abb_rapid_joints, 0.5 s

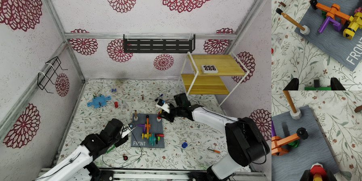R joints 22 98 57 -16 -30 -34, 344 -75 99, 27 64 -72, 92 -40 -1, 24. L joints -39 50 33 -33 -5 25, 210 154 139, 56 -34 -75, -78 -52 -35, 43. Camera -74 76 833, 65 2 -76, 2 -100 -1
T_ROB_R: MoveAbsJ [22.0,97.7,57.3,-15.7,-30.4,-34.1], vmax, fine, tool0;
T_ROB_R: g_MoveTo 24.1;
T_ROB_L: MoveAbsJ [-39.3,49.9,32.9,-33.0,-5.2,25.3], vmax, fine, tool0;
T_ROB_L: g_MoveTo 43.3;

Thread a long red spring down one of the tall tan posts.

T_ROB_R: MoveAbsJ [22.0,99.7,55.3,-12.5,-29.4,-34.2], vmax, fine, tool0;
T_ROB_R: g_MoveTo 0.0;
T_ROB_L: g_MoveTo 42.7;
